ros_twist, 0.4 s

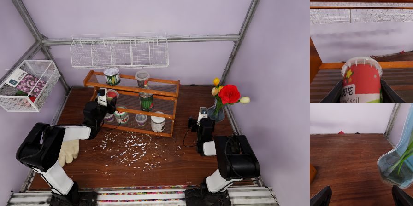R 383 -331 105, 93 -16 -34, -15 -99 7, 92. L 475 175 192, 96 -24 -13, -24 -97 0, 55. Camera -143 -65 871, 65 -1 -76, -2 -100 0

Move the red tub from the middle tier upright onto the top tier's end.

right_twist: {linear: {x: 0.000, y: 0.000, z: 0.000}, angular: {x: 0.00, y: 0.00, z: 0.00}}
right_gripper: {position: 0.092}
left_twist: {linear: {x: 0.000, y: 0.000, z: 0.010}, angular: {x: 0.00, y: -0.02, z: 0.00}}
left_gripper: {position: 0.046}
